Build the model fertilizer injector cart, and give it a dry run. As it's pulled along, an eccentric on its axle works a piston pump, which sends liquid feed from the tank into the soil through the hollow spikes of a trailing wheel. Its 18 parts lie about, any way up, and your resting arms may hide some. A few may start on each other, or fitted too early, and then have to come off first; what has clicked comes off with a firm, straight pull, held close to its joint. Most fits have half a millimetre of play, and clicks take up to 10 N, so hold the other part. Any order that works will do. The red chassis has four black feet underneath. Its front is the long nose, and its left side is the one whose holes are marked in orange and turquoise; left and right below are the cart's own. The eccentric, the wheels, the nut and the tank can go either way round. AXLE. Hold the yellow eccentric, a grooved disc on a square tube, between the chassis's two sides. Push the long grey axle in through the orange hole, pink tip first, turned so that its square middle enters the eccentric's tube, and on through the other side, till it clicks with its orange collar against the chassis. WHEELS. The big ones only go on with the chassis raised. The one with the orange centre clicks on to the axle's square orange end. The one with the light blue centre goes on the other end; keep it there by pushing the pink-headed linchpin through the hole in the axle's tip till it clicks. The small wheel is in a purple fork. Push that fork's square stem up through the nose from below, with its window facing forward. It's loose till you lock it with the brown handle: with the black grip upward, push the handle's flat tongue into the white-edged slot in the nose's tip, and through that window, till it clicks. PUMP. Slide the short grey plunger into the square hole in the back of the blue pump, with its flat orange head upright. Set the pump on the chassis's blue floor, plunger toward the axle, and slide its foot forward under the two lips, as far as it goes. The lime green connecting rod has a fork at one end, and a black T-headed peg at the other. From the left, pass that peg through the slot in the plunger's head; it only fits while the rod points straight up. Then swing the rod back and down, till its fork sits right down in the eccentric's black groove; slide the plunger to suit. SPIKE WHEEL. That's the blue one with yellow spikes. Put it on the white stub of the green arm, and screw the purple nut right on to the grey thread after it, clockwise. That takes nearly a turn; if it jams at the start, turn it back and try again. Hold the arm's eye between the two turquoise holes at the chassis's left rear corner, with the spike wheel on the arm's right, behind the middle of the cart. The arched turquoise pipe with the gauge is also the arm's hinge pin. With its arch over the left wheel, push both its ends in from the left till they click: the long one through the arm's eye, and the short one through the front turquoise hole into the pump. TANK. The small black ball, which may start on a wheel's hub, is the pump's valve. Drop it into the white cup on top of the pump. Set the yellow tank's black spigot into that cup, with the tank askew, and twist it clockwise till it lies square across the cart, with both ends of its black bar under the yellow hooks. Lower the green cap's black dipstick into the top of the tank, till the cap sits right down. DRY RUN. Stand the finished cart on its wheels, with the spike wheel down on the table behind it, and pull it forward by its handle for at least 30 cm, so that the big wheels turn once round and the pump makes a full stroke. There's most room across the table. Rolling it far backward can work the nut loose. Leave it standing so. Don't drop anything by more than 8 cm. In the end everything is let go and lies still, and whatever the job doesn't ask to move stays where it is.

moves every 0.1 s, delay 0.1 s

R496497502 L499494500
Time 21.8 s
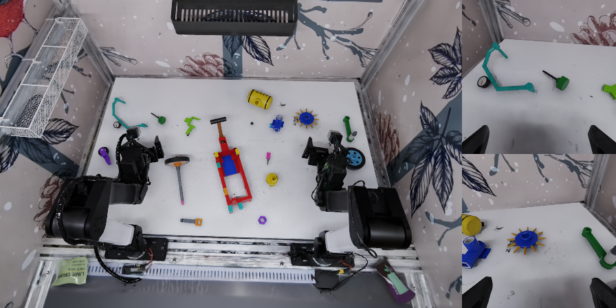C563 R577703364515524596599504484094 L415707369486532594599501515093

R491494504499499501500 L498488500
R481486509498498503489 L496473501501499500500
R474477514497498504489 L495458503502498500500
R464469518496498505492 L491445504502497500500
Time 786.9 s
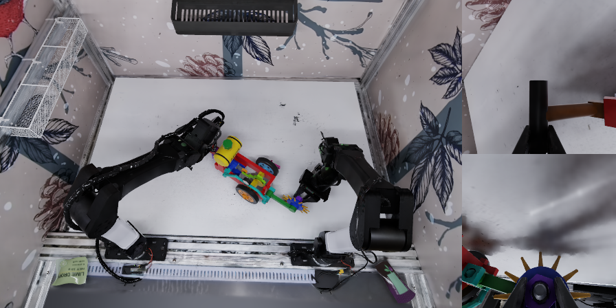C563 R552716315458589480578524442028 L464699366490571570566557451016

R504502497498502497500
R505502497496503495500
R505502496495503493500
R505501496494502491500
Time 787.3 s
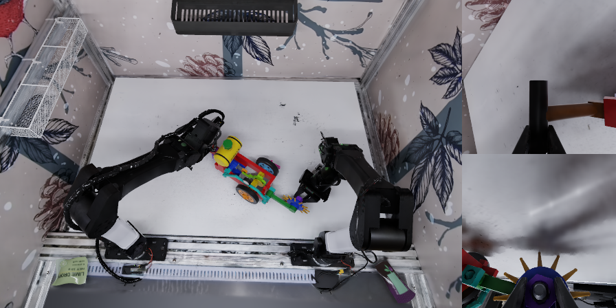C563 R552716315459589479577521440028 L464699366490571570566557451016

R506501495493502489500
R507501495492502488500
R507501495492502487500
R507501495491502486500
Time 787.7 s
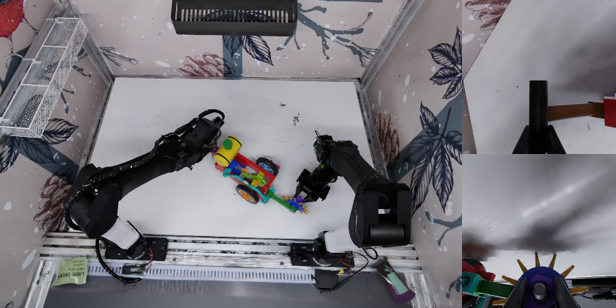C563 R552716314467590473578510438028 L464699366490571570566557451016

R508501495491502485500
R508502495491502484500
R508502495491501484500
R508503495491501483500
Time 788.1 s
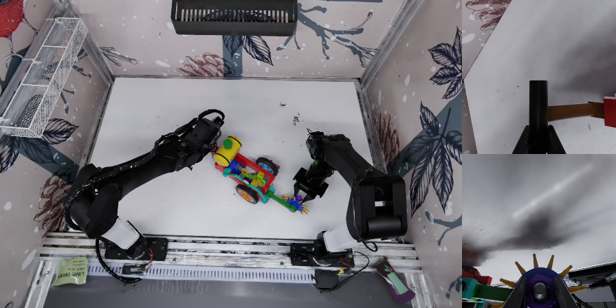C563 R552715314477591466579497438028 L464699366490570570566558452016

R508504495490502483500
R508505496491502483500
R507505496491502484500
R507506497493502485500
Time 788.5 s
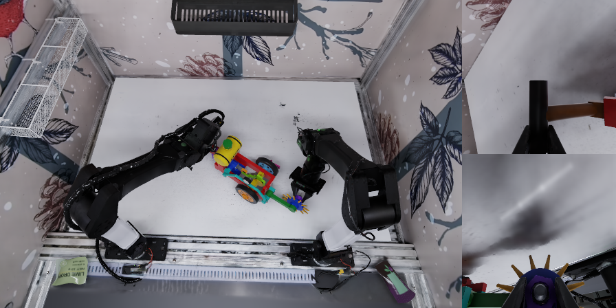C563 R552715314488590458579483441029 L464699366490570570566558452016

R506506498493502486500
R505507499494502488507
R504507500495502489500
R503507501497501491500
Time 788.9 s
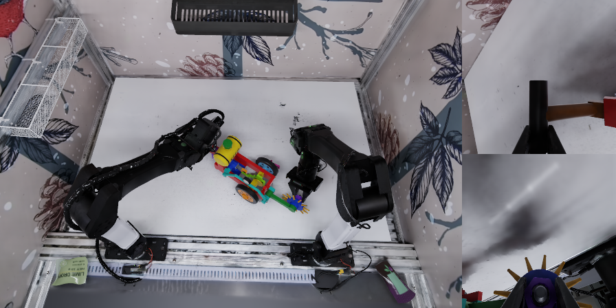C563 R552715314496587451577471443029 L464699366490570570566558452016

R501507503498501494500
R501507503500501496500
R501506502500501497500
R501506502501501497500
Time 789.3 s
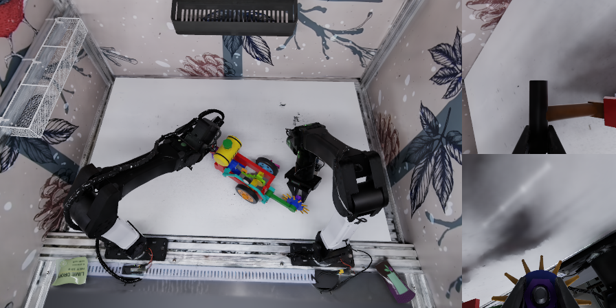C563 R552715314500586449576467444029 L464699366490570570566558452016

R501506502
R500506502
R500506503
R500505503
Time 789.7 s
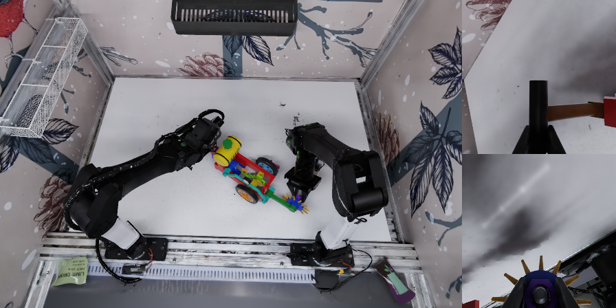C563 R552716314501586449576466444029 L464699366490570570566558452016

R500504503
R500503503
R500502503
R500502503
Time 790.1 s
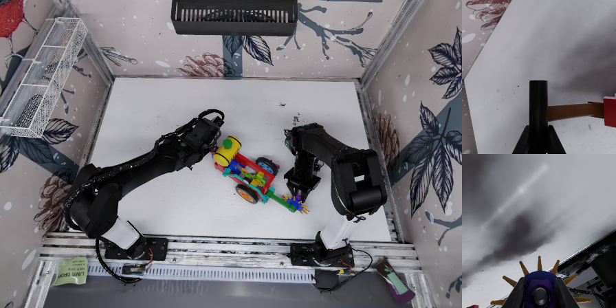C563 R552716314502586448575465444029 L464699366490570570566558452016

R500502502
R500502502
R500501502
hold
hold
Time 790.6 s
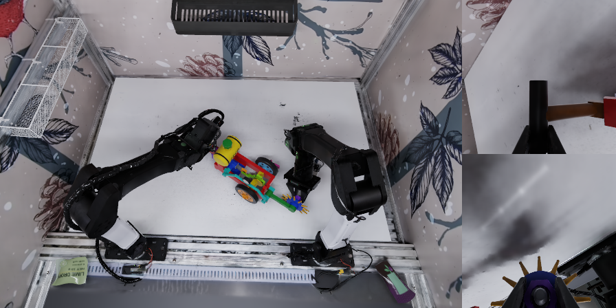C563 R552717314502586449575465444029 L464699366490570570566558452016

hold
R500500501501501501515
R500500501501501501515
R500498498499500501509
R501496493497499500500
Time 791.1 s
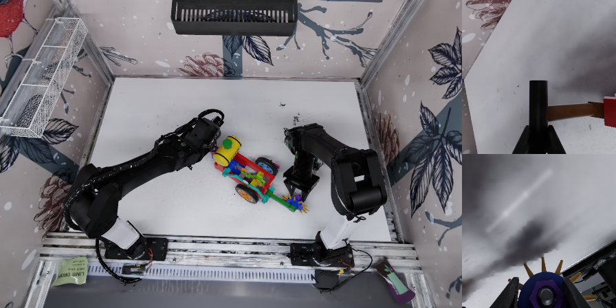C563 R552718316501588453574468441043 L464699366490571570566557452016

R502495492496499500500
R502495492496499500500
R502491496496499500500
R503488501497499500500
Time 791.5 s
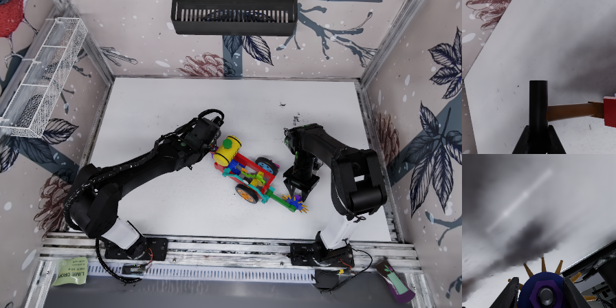C563 R552718315501587451574466442043 L464699366490571570566557452016

R504481510
R504476519
R500471522500498503500
R497470521500498504500
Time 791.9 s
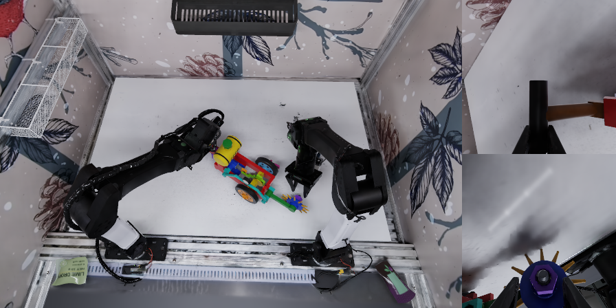C563 R553711321499588453574469440043 L464699366490571570566557452016

R485472515503498509500
R473475510506498514500
R464478506508499518489
R457476508512499522489
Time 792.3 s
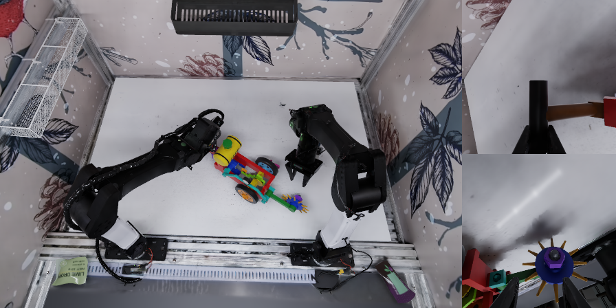C563 R548705325492590457576478439038 L464699366490571570566557452016

R452474512515500524487
R450475517518500525493
R448476520519501526489
R447476521519501526492
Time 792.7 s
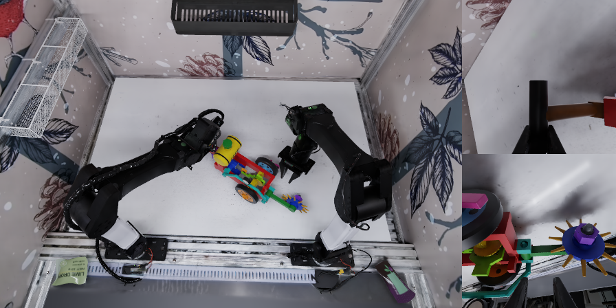C563 R536698327473591468578501438023 L464699366490571570566557452016

R447475521519502527488
R447476521519502527492
R447476520518502527492
R446475521519502527495
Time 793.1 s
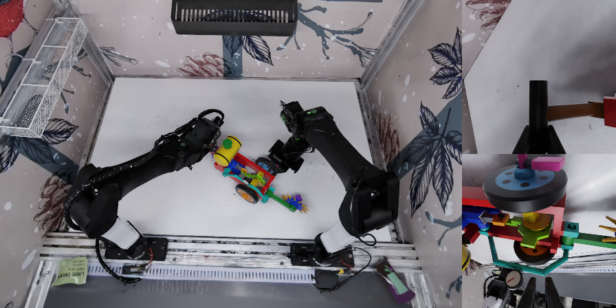C563 R524693330454587483574527439008 L464699366490571570566557452016

R448474521518501526492
R450474521518501526500
R456479520516501522500
R461484517514501518500
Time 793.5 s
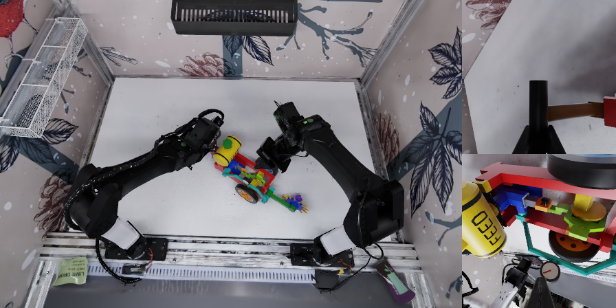C563 R512689333438579494566547442000 L464699366490571570566557452016

R467490515512501514500
R471493514511500512500
R475496512509500510500
R477498511509499509500
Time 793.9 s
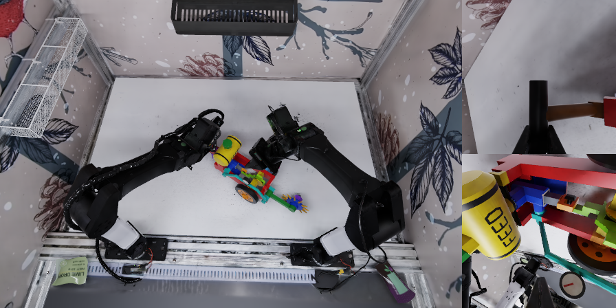C563 R506691334434575498562553443000 L464699366490571570566557452016

R478500509508499508500
R478502509508499507500
R479502509507499506500
R480502510507499506500
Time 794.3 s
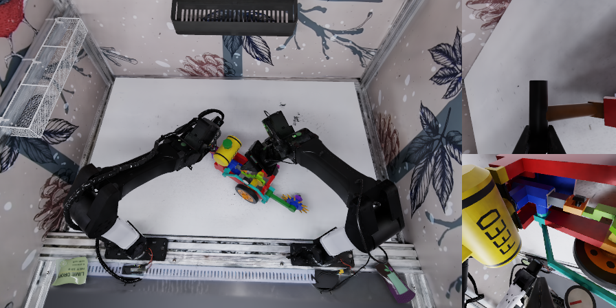C563 R503694334432573499561556444000 L464699366490571570566557452016

R482502511507500505500
R485502511506500504500
R485501510506500504500
R485501510506499504500
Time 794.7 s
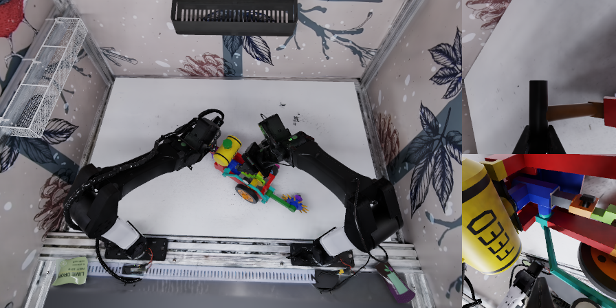C563 R501696334431573499560557444000 L464699366490571570566557452016

R485503509506499504500
R485504509506499503500
R487502510506499503500
R488499510506499504500
